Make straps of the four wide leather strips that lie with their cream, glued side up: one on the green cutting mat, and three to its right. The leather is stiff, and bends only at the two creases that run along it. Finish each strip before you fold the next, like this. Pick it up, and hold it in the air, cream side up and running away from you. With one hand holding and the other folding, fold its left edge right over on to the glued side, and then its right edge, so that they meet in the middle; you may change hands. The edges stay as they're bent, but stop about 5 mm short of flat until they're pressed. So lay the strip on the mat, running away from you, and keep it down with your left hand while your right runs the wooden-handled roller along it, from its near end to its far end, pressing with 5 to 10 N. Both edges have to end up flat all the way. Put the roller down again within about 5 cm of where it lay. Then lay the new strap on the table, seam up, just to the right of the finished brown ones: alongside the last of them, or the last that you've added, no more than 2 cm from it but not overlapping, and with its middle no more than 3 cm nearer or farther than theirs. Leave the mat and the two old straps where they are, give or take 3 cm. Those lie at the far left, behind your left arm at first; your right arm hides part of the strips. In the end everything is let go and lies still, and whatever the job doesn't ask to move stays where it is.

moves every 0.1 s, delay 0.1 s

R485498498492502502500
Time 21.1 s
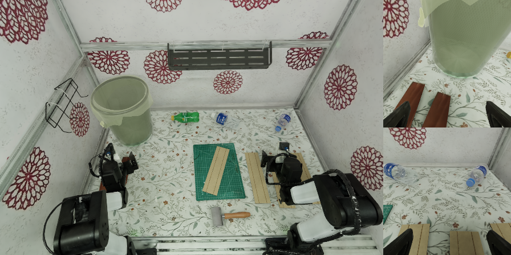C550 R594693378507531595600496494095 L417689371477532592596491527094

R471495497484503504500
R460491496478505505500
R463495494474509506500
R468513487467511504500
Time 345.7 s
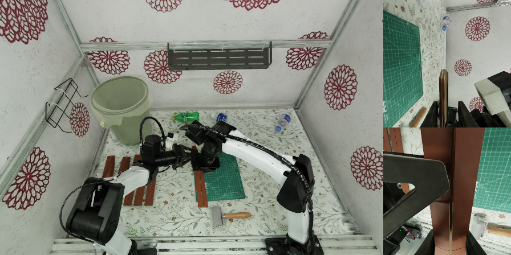C550 R505677345474597498596526508037 L503674363591524533525403501025

R503496498 L485498498
R503496498 L471495497
R503496498 L463495500498501503500
R502496498 L462496503498502505500
R504502505501500499500 L475507513495506511500
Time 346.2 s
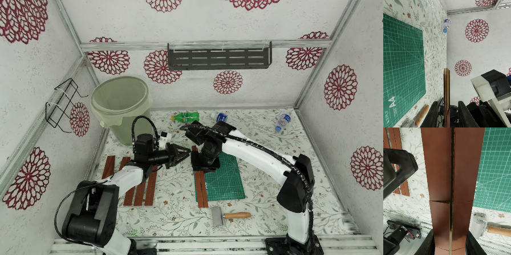C550 R506677345474597498596526507037 L494673364591525534526404501025

R507508511501500497500 L483514523494509516500
R510518521501500493500 L489525527491510518500
R513528528502499490500 L488536523487510520500
R510532526501498489500 L488536511487507517500
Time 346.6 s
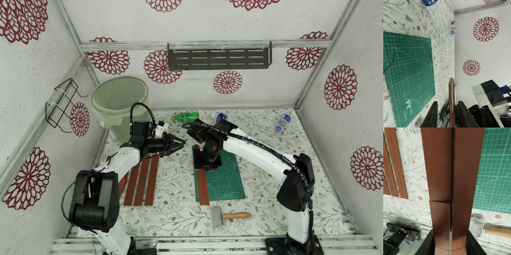C550 R508678348476597499597524505036 L490672375589537528539408498025

R512539525500497487500 L486533511488506518500
R512540526501497487500 L485531513488506519500
R510534523501497489500 L486526515490505517500
R512537523501497488500 L485529515489506518500
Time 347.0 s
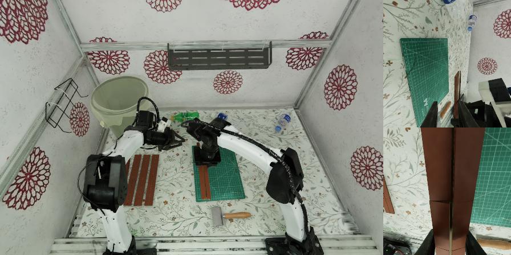C550 R511687356485599500599514505036 L488679383583552519553415500025

R512539524501497487500 L484532513487506519500
R511536520501497488500 L485528513488505517500
R511540518500497491500 L487525503489504514500
R511540516500497494500 L489521493489503511500
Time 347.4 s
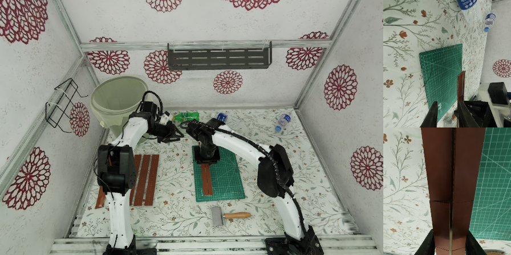C550 R514697363496600500600504506036 L485685392575566512566425500025

R509539515500497496500 L492516494491502508500
R507536511499497496500 L493513495492501506500
R505536506499497496500 L494512495493500504500
R503533503499497497500 L495511494493500503500
